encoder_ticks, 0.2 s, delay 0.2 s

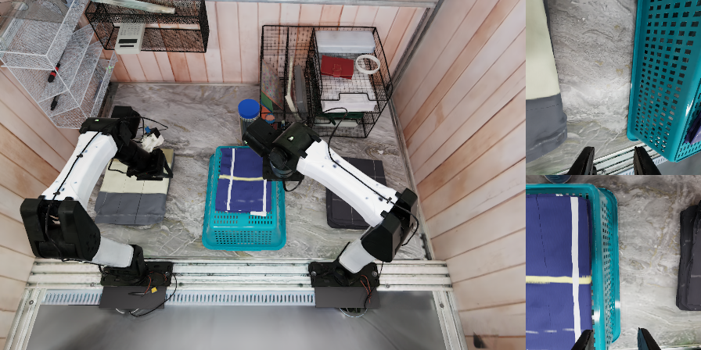R joints 50 88 90 -81 18 48, 231 -114 216, 33 -7 -94, -3 -100 6, 32. L joints -3 83 71 -75 23 -3, 249 225 154, 2 -40 -92, 0 -92 40, 29. Camera -169 -47 950, 47 -1 -88, 0 -100 2
2613,3054,3072,1123,2248,2595,32,2019,2992,2853,1197,2312,2009,29

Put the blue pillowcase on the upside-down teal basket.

2613,3051,3072,1123,2248,2595,33,2017,2988,2847,1204,2317,2006,30
